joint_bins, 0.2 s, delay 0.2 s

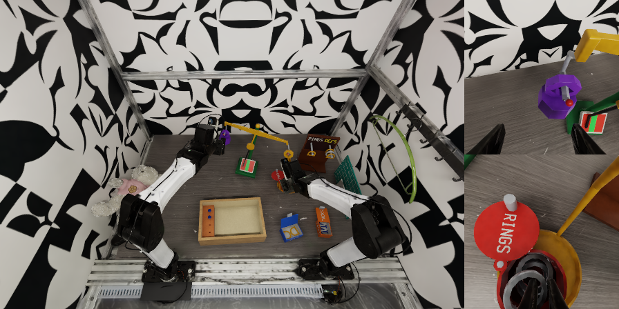R joints 23 88 51 -24 19 1, 352 -218 88, 55 -12 -83, 21 -94 27, 9. L joints -23 94 81 -16 -8 -5, 466 128 265, 83 -21 -52, -24 -97 1, 64. Camera -123 63 903, 62 -1 -78, -1 -100 0

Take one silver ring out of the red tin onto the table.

113 128 124 133 119 117 0 128 128 128 128 128 128 184
